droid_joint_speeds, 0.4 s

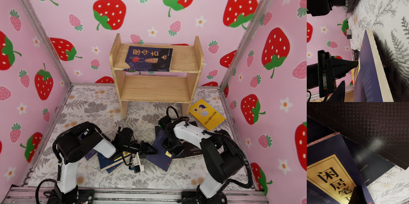R joints 32 96 56 -55 -1 78, 215 -172 36, -7 -3 -100, -72 -69 7, 0. L joints -44 118 38 53 50 112, 201 -75 58, -13 -95 -27, 7 26 -96, 37. Camera -120 -62 872, 64 0 -77, 1 -100 1

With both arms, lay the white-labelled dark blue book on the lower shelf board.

[0.00, 0.00, 0.00, 0.00, 0.00, 0.00, 1.00, 0.00, 0.01, 0.01, 0.00, 0.00, 0.00, 0.63]
